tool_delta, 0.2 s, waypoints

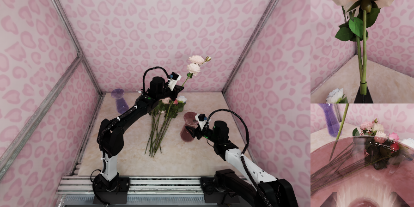R 213 704 414, -63 32 71, 76 5 65, 69. L 148 529 556, 88 15 46, 47 -8 -88, 2. Camera 885, -1 77 64, 100 2 0

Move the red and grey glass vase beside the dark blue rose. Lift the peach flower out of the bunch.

R526560517481508501471 L591519464477533509498
